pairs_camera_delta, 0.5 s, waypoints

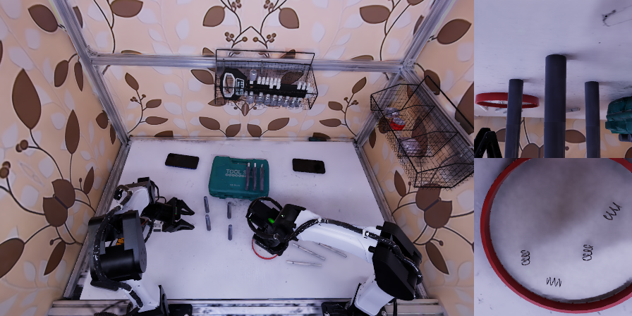R 94 295 847, -15 55 82, 85 50 -18, 21. L -163 218 875, 74 37 56, -10 -76 64, 46. Camera 909, 3 -63 -77

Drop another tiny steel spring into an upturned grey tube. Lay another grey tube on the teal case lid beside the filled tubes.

R: position x=+14 y=+7 z=+27 rotation rx=-2.8 ry=+2.5 rz=-2.6 grip=-1 | L: position x=+12 y=+2 z=+5 rotation rx=+0.0 ry=-0.3 rz=+0.1 grip=+1
